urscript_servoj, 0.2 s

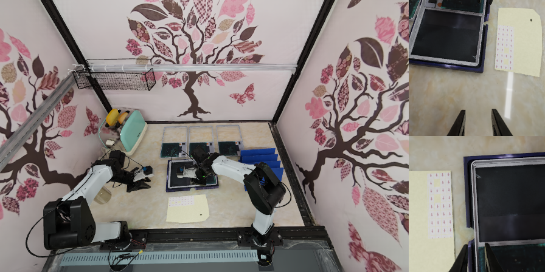R joints 42 102 67 -36 -22 -45, 246 2 77, -2 48 -88, 100 2 -1, 19. L joints 5 78 49 -59 37 83, 224 219 111, 9 -60 -80, -98 -18 2, 29. Camera -127 -62 892, 64 0 -77, -2 -100 -1
servoj([0.7283, 1.7767, 1.1753, -0.6259, -0.3779, -0.7802]) # right
rq_move(202) # right
servoj([0.0936, 1.3577, 0.8594, -1.0267, 0.6521, 1.4514]) # left
rq_move(174) # left

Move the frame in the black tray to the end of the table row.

servoj([0.7227, 1.7993, 1.1744, -0.6114, -0.3998, -0.8202]) # right
rq_move(204) # right
servoj([0.0929, 1.3586, 0.8644, -1.0236, 0.6514, 1.4492]) # left
rq_move(177) # left
